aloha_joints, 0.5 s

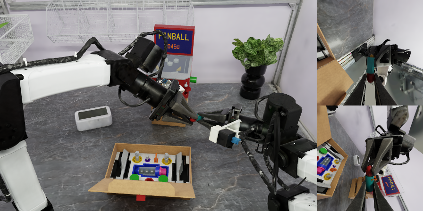R joints 20 32 16 15 -46 -71, 186 -112 243, 42 91 -1, 32 -14 94, 17. L joints -49 90 80 -38 48 -58, 171 -78 257, -27 -82 -51, -1 -52 85, 14. Camera -357 22 678, 81 -3 -58, -4 -100 0
[-0.849, 1.572, 1.400, -0.666, 0.829, -1.019, 0.16, 0.347, 0.554, 0.271, 0.263, -0.808, -1.235, 0.18]

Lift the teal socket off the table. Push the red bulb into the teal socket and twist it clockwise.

[-0.980, 1.766, 1.837, -1.195, 0.483, -0.663, 0.08, 0.361, 0.554, 0.262, 0.232, -0.846, -1.232, 0.01]
